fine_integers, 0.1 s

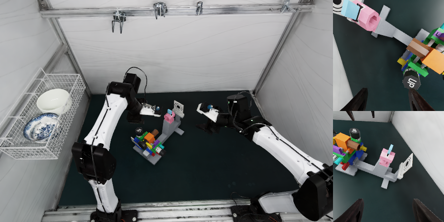R 345 -89 247, 49 70 -52, 87 -41 28, 71. L 380 178 234, 26 -23 -94, -94 17 -30, 62. Camera -129 82 875, 64 -2 -77, -4 -100 -1
34530,-8914,24654,-20069,-14984,-13368,7079,38003,17754,23393,-19220,23578,-5324,6240

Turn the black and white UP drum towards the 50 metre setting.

34530,-8914,24654,-20039,-14996,-13363,7186,36628,18804,21640,-18022,25160,-2814,6278
